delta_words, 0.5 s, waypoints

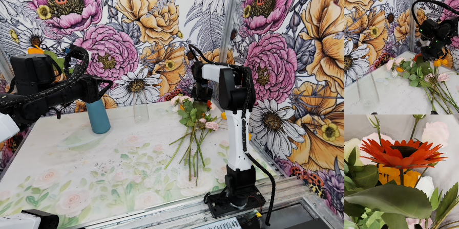R 162 498 832, 15 89 43, 95 -1 -31, 23. L -217 241 528, 56 14 82, 83 -1 -56, 46. Camera 633, 0 57 82, 100 0 0

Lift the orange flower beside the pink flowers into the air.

R right 0 open 1 L up 1 near 12 tipnear 1 cw 2 tipleft 1 close 1
